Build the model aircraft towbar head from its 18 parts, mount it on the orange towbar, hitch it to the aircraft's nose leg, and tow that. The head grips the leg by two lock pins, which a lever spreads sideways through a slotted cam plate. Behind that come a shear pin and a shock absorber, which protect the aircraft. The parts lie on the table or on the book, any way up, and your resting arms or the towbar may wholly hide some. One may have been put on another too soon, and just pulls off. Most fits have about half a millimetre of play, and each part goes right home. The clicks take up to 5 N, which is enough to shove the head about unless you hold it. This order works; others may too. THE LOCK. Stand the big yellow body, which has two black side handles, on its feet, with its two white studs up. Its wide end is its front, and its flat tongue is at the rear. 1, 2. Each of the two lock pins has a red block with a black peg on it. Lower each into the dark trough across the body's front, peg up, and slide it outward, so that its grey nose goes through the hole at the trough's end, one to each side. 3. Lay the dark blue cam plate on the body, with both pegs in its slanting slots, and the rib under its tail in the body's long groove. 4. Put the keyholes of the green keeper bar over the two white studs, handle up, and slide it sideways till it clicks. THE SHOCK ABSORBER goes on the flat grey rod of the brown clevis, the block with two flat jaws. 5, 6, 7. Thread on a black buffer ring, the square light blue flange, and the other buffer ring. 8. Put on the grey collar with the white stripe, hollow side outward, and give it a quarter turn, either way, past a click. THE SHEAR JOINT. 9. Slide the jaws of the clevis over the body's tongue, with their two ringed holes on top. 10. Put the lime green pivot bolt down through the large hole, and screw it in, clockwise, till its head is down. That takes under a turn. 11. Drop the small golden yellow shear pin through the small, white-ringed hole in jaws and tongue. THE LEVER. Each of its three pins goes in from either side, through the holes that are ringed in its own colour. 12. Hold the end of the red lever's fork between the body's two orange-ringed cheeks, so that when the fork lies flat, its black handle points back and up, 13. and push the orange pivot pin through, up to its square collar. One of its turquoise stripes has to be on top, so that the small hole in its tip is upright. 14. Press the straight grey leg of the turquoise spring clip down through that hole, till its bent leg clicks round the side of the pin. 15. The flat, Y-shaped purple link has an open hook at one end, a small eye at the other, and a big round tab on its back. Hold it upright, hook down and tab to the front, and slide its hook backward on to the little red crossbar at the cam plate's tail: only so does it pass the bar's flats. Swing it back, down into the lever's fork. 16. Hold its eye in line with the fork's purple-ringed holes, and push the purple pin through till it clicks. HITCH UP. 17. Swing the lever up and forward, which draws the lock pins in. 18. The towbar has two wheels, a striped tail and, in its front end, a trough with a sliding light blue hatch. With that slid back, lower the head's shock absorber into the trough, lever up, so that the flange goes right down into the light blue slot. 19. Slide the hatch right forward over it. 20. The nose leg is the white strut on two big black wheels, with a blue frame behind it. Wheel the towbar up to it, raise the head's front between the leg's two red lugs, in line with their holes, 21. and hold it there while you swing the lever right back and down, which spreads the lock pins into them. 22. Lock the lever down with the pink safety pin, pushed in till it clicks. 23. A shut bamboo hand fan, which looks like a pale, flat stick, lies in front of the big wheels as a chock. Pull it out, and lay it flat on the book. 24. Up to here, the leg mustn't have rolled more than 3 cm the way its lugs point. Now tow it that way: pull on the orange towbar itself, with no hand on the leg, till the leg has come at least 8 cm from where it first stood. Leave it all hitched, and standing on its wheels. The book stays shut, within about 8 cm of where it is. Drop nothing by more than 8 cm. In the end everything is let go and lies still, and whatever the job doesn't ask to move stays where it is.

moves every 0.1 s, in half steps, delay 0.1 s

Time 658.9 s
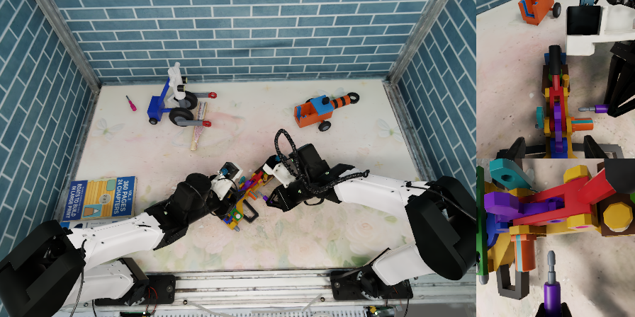C559 R517694331438578504566549557011 L496678337565547560567502426049

R490498515 L511490491501508490500
R490498515 L511492491501508492500
R492498513 L509494493501506494500
R495498509 L505496497
